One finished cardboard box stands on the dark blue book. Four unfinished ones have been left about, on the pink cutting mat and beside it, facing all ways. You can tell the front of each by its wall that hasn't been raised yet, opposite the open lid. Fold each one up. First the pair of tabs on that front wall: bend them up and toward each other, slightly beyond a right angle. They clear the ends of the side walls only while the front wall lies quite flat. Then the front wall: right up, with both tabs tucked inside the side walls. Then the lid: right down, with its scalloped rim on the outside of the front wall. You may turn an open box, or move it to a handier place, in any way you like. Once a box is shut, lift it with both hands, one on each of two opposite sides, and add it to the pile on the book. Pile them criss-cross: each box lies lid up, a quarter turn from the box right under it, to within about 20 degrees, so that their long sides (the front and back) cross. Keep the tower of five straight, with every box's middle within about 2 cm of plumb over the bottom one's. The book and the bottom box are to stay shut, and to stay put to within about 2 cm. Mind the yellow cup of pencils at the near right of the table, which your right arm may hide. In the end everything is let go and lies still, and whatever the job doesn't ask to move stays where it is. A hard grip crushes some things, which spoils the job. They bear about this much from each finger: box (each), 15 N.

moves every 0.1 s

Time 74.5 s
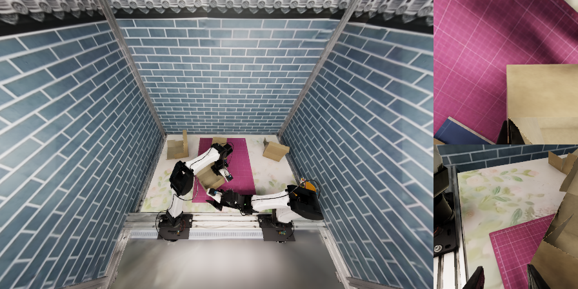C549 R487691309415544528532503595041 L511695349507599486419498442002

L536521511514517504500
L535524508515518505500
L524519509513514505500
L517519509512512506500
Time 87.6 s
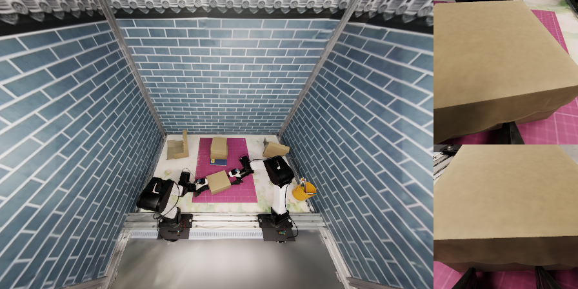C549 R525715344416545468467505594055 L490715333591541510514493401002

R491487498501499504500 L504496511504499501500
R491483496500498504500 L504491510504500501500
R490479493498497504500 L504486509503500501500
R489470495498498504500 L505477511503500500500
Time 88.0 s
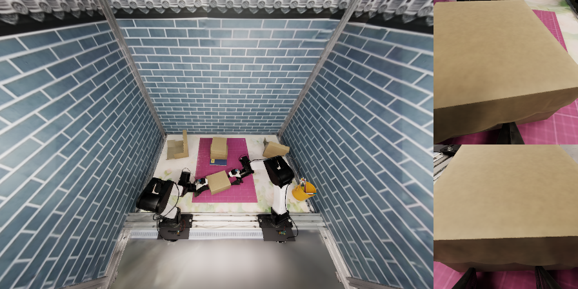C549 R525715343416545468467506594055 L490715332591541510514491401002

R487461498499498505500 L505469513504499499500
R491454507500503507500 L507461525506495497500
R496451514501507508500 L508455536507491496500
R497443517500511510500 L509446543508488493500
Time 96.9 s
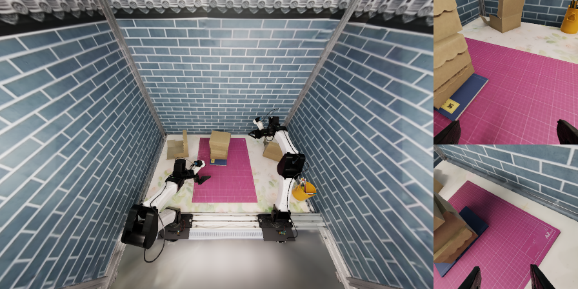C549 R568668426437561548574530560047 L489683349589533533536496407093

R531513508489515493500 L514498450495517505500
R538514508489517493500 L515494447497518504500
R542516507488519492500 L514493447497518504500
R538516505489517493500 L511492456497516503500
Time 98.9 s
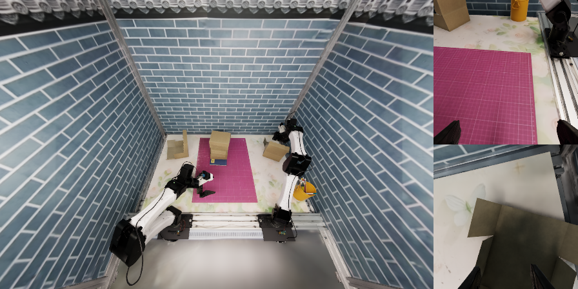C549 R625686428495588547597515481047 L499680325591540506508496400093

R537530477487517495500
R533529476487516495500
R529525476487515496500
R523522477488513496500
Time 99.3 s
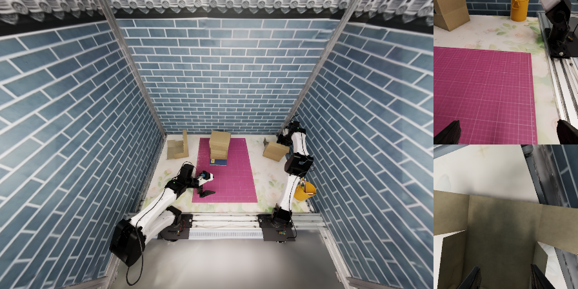C549 R634691423503592539594511467047 L499680325591540506508496400093

R518521479489511496500
R516521481490509497500
R513518483491508497500
R513513485493507497500
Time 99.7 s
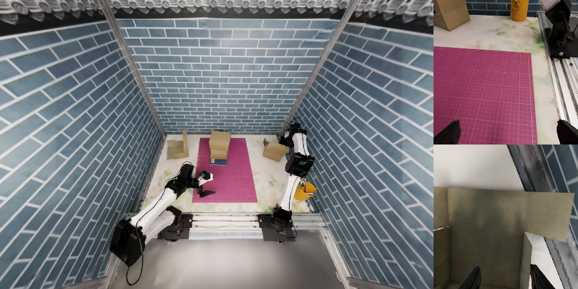C549 R638695419507594533592507460047 L499681325591540506508496400093

R511513487493506497500
R511510487494505497500
R511506488495505497500
R512506488496505497500
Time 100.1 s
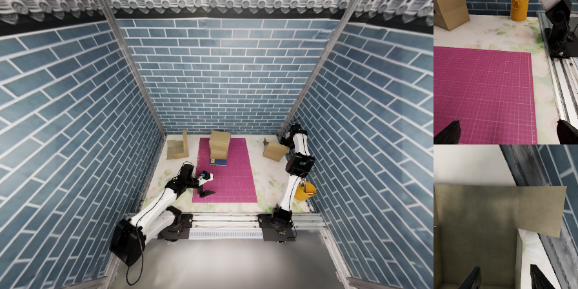C549 R640697417508595530590506458047 L499681325591541506508496400093

R510505490496504497500
R508503492497503497500
R506498495498503497500
R505498496498502497500
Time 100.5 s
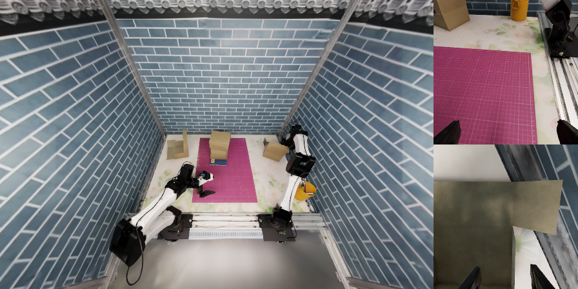C549 R641698416508596528590505456047 L499681325591541506508496400093

R505498496498502497500
R505498496499502497500
R504497498499502497500
R503498499
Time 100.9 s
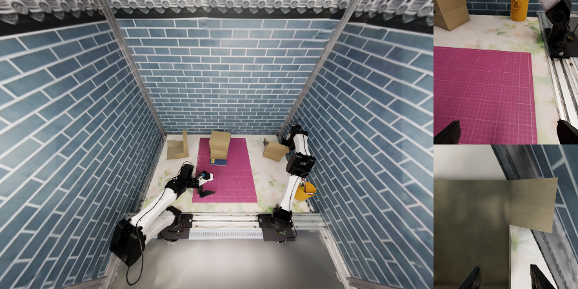C549 R642698415510596527589503455047 L499681325591540506508496400093

R502498499
R500497500
R500497501
R499498501
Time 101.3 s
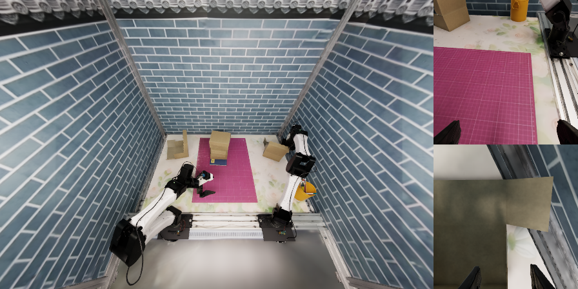C549 R642698415512596526589502454047 L499680325591540506508496400093

R499498501
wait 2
R500511497497501502500
R502522494493503503500
R501529494491503504500
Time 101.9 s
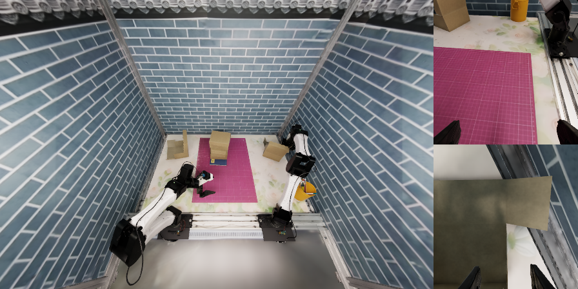C549 R643698415511596525589502454047 L499680325591540506508496400093

R501537495490502505500
R500540493490501505500
R499536493491501504500
R500525494494500503500
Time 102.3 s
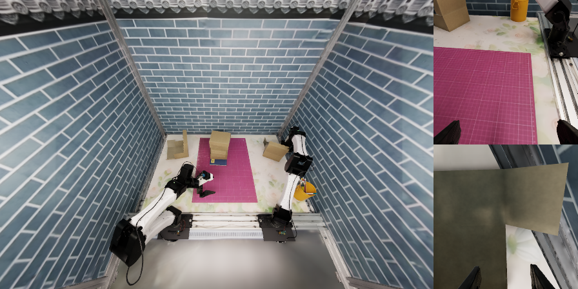C549 R642706414509598519588501453047 L499680325591540506508496400093

R500517496496500502500
R501514497497500502460
R501514497497500502460
R501514497497500502479
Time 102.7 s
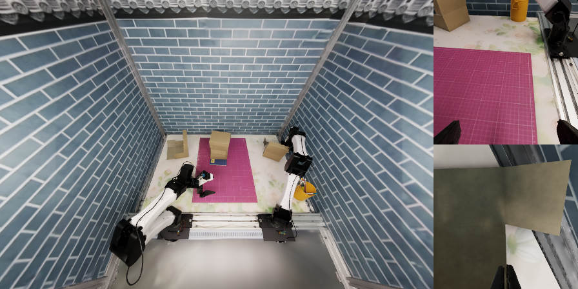C549 R643706414509598518588501452004 L499680325591540506508496400093

R501514497497500502500
R500513497497500502500
R500512497497500501500
R500512497497500501500
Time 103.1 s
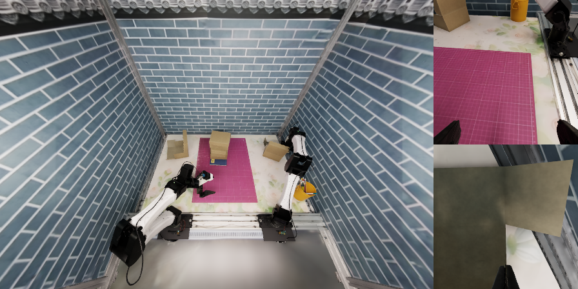C549 R643706414508598518588501452002 L499680325591540506508496400093

R500511498
R499506497499500500500
R498501496501500500500
R491491488502499499500
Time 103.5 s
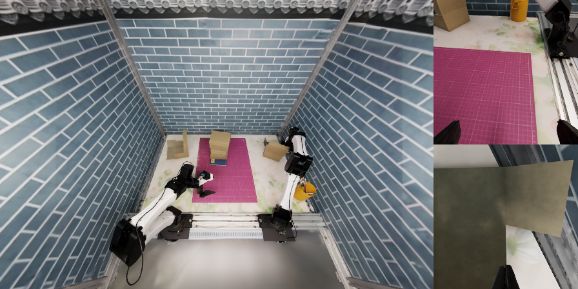C549 R643707414509598519588502452002 L499680325591540506508496400093

R485481480502497499500
R472476479502489501500
R460470482502481503500
R468468492504483502500
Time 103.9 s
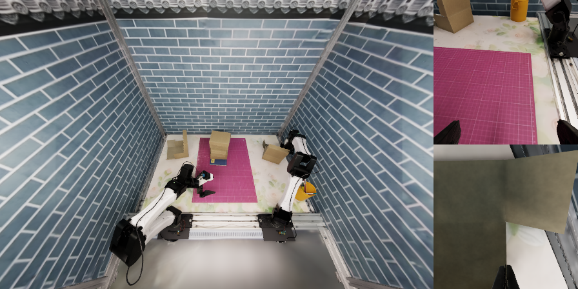C549 R638707406505599516591502458002 L499680325591540506508496400093

R462462494507479502500
R457457493509475502500
R464457494509479501500
R462453495512477501500
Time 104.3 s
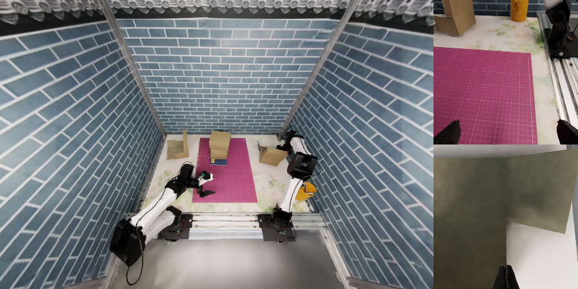C549 R628705402498599516597506475002 L499680325591540506508496400093

R460454494513475501500
R466459493511479501500
R462458494512478501500
R459459493513477502500
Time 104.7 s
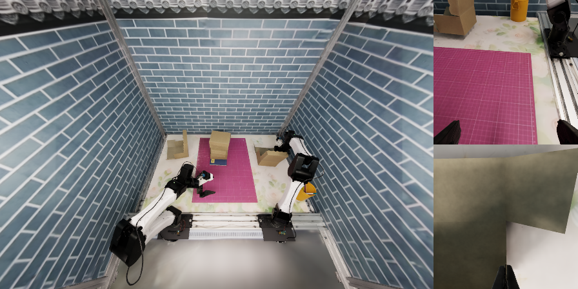C549 R619701398492598518599509493002 L499680325591540506508496400093

R463463492511480502500
R460462492512479502500
R458462491513477502500
R462466490512480502500
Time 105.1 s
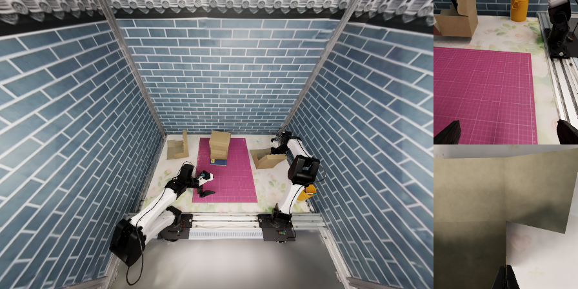C549 R608698393486597518599512512002 L499680325591540506508496400093

R459465490512479503500
R457466489513478503500
R462468490512480503500
R458469488512479503500
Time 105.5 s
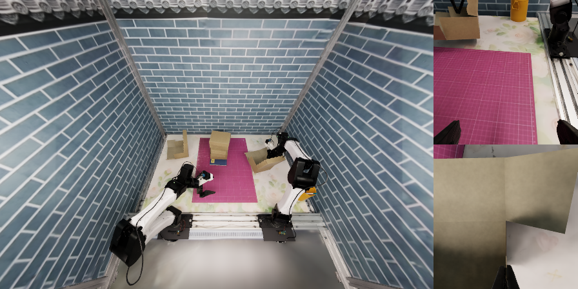C549 R598696388479596518594515529002 L499680325591540506508496400093

R456469487513477504500
R462471487511481504500
R459471486512479504500
R457471485512478505500
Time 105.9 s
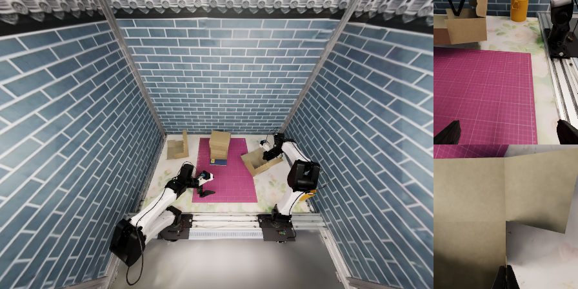C549 R589695383473595517587516546002 L499680325591540506508496400093

R462474485511481504500
R458473485511479505500
R456474483512477506500
R463475485511481505500
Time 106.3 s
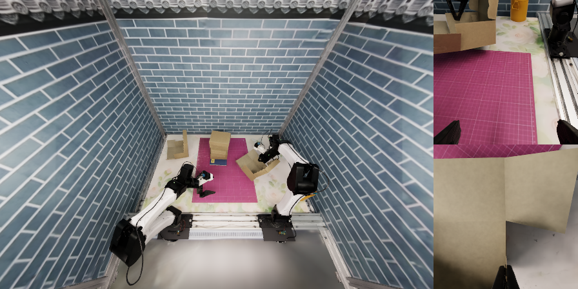C549 R578694378468594514577517562002 L499680325591540506508496400093

R460476483512479506500
R458476483512477506500
R464477485511481506500
R461477483511479507500
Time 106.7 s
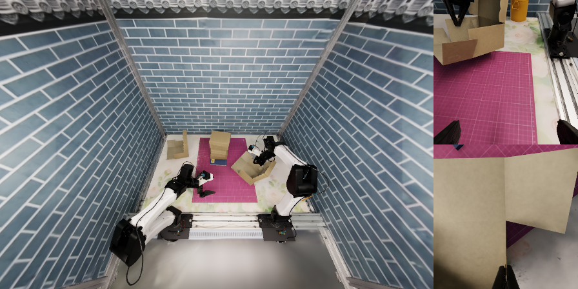C549 R569694373462592511564517575002 L499680325591540506508496400093

R459478481512477507500
R454479478513474508500
R449480476513471509500
R451481477513471509500
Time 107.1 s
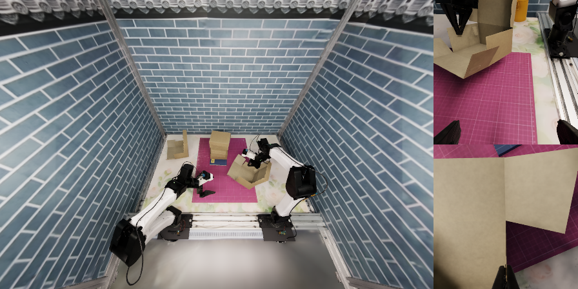C549 R557695367457590505544516589002 L499680325591540506508496400093

R453482478514472510500
R455485478513472510500 L506502500501496501500
R456487479513472510500 L512505500502493501500
R459487481512473510500 L518507493502493500500
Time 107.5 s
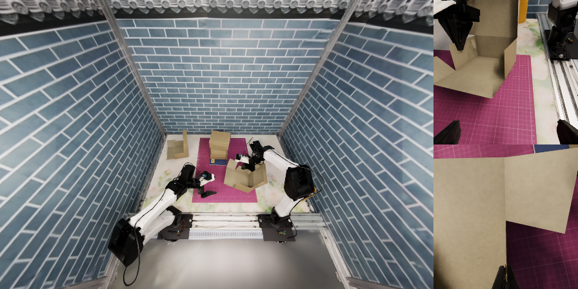C549 R546697360452588499518512598002 L502680324592540506508498400093

R464489483511476510500 L517510490500492500500
R470491485508480509500 L515510492499491500500
R478493488506486508500 L509507499499491500500
R484492489505490506500 L505507500499493500500
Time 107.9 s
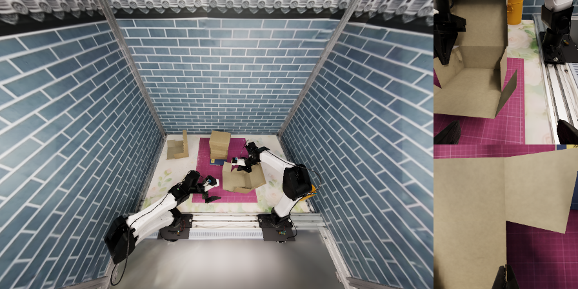C549 R540698357449586495502507600002 L508681318592539507509497400093

R487490489504492506500 L502508499499495500500
R488489489503493505500 L501508496499497501500
R489488489503494505500 L501508494
R489489489503494505500 L501508494500498501500
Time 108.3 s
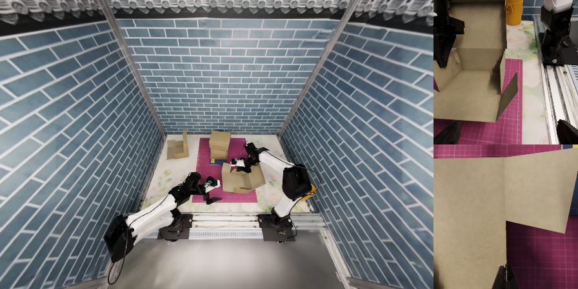C549 R539698356449586494498505600002 L509682316592539507509497400093

R490489488502495505500 L501509494499499501500
R490488489502495504500 L501510495
R490488489502495505500 L500509496
R491487490503495505500 L499509498
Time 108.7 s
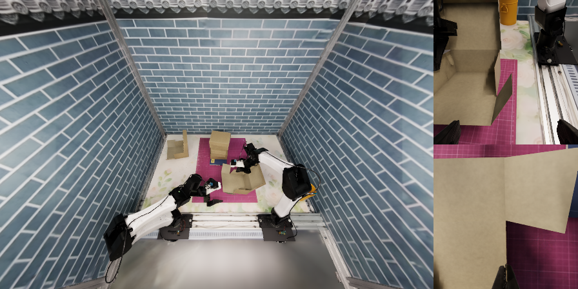C549 R538699355449586494496505600002 L510682314592539504507496400093

R492487491502496505500 L498508501
R492487491502496505500 L498507503500497501500
R492486492502496505500 L498507503
R493487493502497504500 L498507503
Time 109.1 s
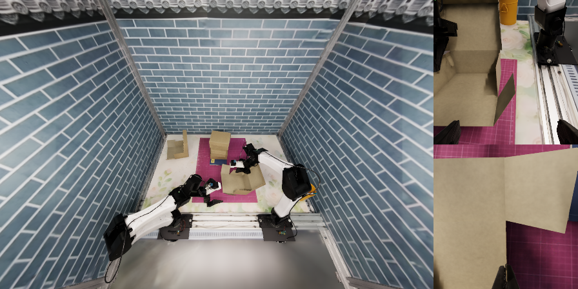C549 R537699354448585492494505600002 L510682314592539505507496400093

R495488495503498503500 L498507503
R498489497502499502500 L498507502
R500494498 L498505502
R500498500 L499502501
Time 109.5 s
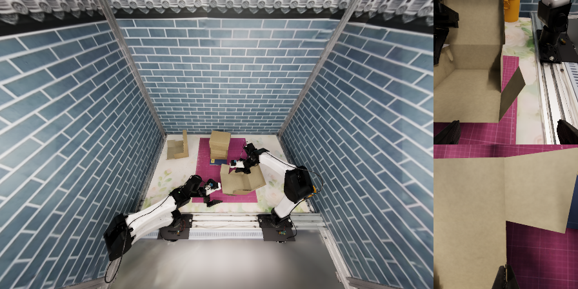C549 R536696353445584493492503600002 L509684314591540506509496400093

hold
hold
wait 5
R500500502
L514500504502499499500
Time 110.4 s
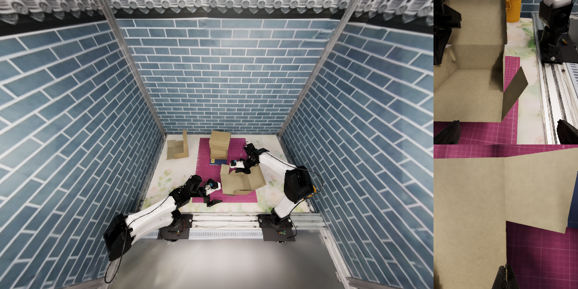C549 R536696353446584493492504600002 L510684314591540507509496401093

L529500508503498498500
L540499514504497496500
L535497517504495496500
L519499515505497495500
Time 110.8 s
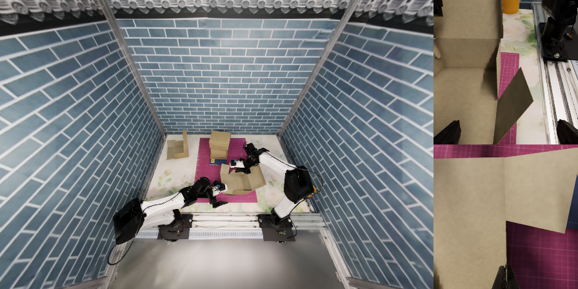C549 R536695353446584493492503600002 L518691314590544506509495401093

L507502510505501494500
L499514505503504497500
L494522508500504501500
L493517514499504502500
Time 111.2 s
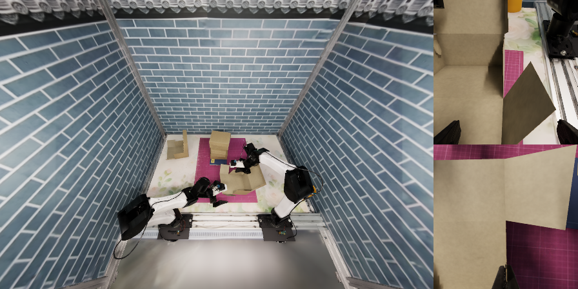C549 R536695353446584493492503600002 L517696317590543506509495401093

L499498520499504502500
L504486522498504503500
L509473527500505500500
L509473531501505499500
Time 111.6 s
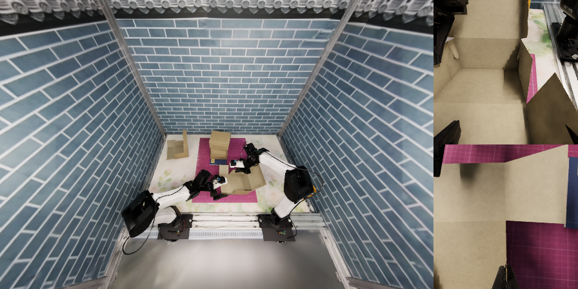C549 R536695353446584493492503600002 L518692327590544507510495401093

L501489525499505501500
L497500518497506503500
L483497503497506502500
L472490493499507501500
